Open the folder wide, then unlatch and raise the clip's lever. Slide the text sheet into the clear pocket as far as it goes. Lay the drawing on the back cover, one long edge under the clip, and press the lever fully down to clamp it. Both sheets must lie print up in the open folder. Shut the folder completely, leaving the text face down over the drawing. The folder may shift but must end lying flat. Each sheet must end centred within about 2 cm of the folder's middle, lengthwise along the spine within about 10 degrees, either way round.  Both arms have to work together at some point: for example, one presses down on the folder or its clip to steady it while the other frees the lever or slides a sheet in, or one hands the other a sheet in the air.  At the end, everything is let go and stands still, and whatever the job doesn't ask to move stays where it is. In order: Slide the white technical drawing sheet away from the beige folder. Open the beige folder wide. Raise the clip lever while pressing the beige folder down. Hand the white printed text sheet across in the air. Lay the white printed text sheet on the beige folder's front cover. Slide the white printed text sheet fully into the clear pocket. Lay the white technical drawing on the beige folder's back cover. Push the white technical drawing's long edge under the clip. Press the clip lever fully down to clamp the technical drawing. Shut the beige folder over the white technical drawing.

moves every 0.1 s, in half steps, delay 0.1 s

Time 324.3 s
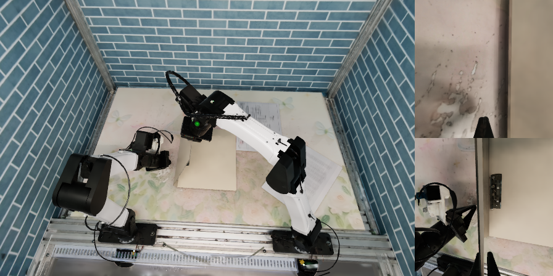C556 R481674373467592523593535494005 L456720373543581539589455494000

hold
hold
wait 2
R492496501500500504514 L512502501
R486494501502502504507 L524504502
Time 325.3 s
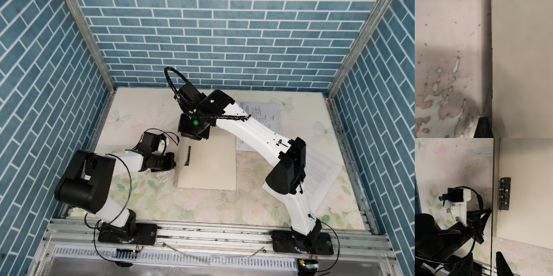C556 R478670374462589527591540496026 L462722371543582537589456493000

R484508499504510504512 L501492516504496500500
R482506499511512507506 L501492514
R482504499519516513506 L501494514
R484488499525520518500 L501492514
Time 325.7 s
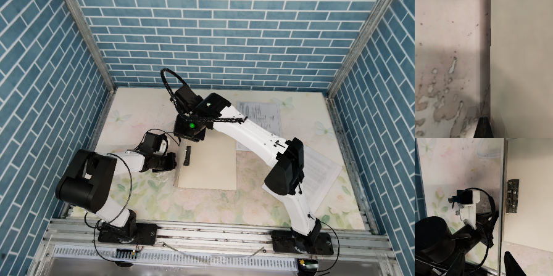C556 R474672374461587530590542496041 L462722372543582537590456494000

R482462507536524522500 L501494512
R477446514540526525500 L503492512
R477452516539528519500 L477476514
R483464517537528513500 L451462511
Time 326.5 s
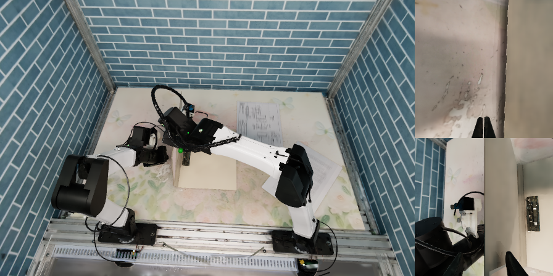C556 R465669373459569559585553497043 L453715377540581542590457497007

R509488511518520503500 L485438509496512496506
R517496513510516501500 L497438512494512496509
R521500511506514500500 L502430522494510496506
R521502509504512498500 L503454510492508497500
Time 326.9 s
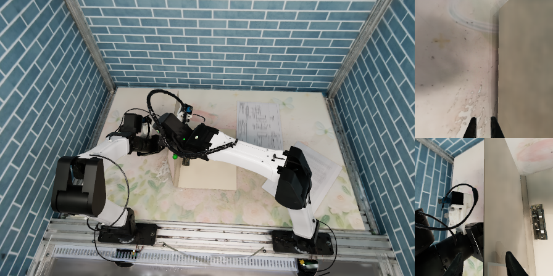C556 R463667373461563567584555497043 L449704384541580543590457495015

R519504507502510498500 L500462506488508499511
R516502503502506498500 L498464506486506499511
R512498501 L498446524488506497506
R508494499 L499456516492506497500
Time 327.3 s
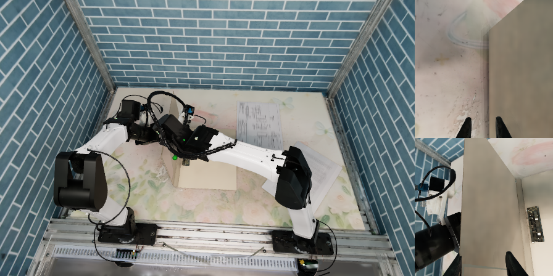C556 R465668374464563569584553495043 L449695391541581543590457494026

R504488500 L499458512490506497511
R502488500 L499458510488506497511
R502492500 L498444524488506497507
L499456514492506497500
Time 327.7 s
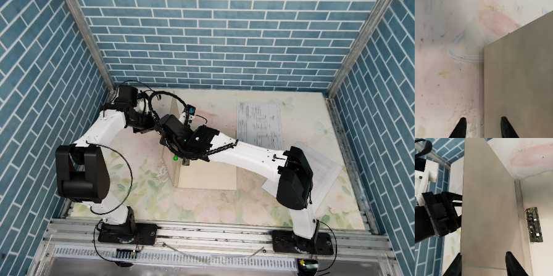C556 R465667374465562570584554495043 L448686398541581542590457494036

L501458510490506497511
L501460508488506497511
L498446524488506497506
L499458512492506497500
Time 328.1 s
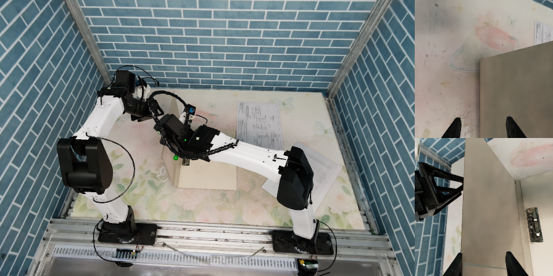C556 R466667374464562570584554495043 L447677405541581543590457494047

L506458506492504495509
L514458503490504495509
L517456511492504495506
L532462502503496490500
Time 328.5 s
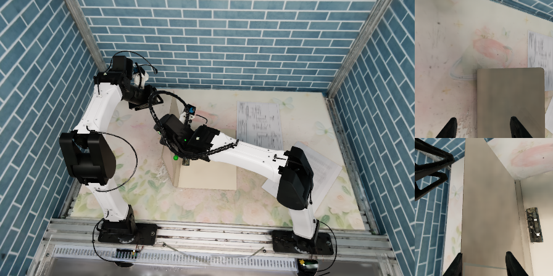C556 R466667374464562570584554495043 L447668412541580544590457493055

L541476485509492485500
L547482481513490485500
L541466489519490487500
L530456500525488488500
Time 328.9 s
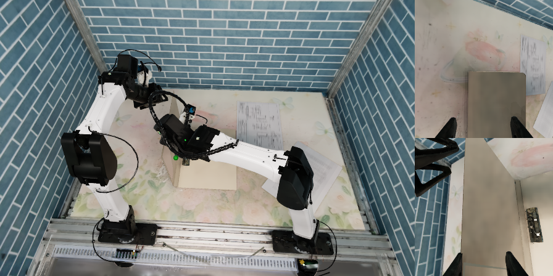C556 R466667374464562570584554495043 L452667411543577546588453496056

L524460502523490490500
L520470499518490493500
L518474499516492495500
L518476497516492495500
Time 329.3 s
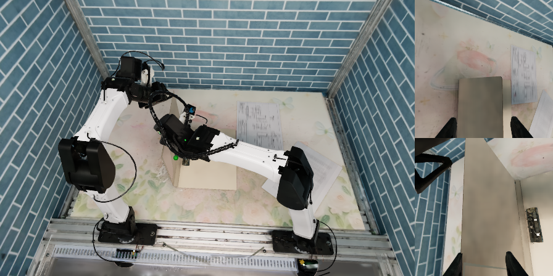C556 R466667374464562570584554495043 L457664412544571555587450496056

L516474493516494495500
L514474493516494495500
L508474495514496495500
L504478494510498497500
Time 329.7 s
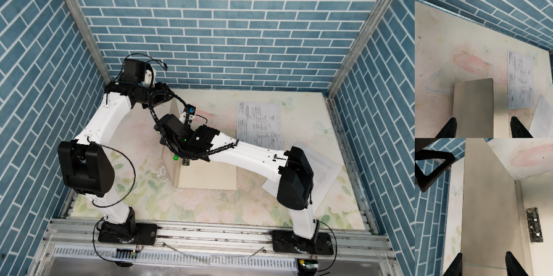C556 R466667374465562570584554495043 L459663412543568559586449496056

L502482494508498497500
L501484492506500500500
L501484490506500500500
L501486490
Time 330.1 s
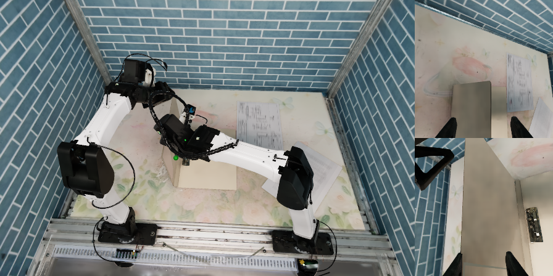C556 R466667374464562570584554495043 L459662412543567561586448496056

L501486490
L502490494
L500496498
hold
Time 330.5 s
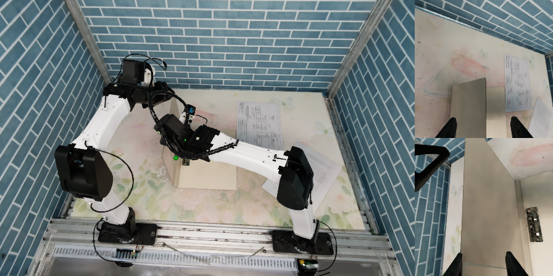C556 R465667374464562570584554495043 L460660411543565562585448495056

L500504500
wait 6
L504516502
L508530503
L514540503
L514540505
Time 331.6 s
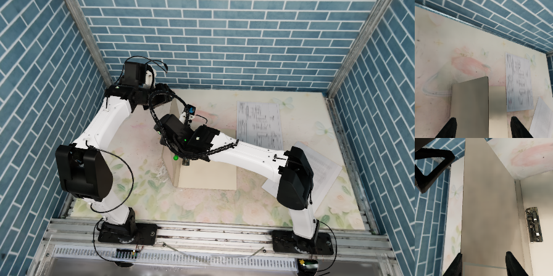C556 R465667374464562570584554495043 L460663411543566561586449495056

R462496503502504502500 L511520509
R426492505506506504500 L505504510
R425486493508506503508 L501494510
R450506471504508496508 L501496508
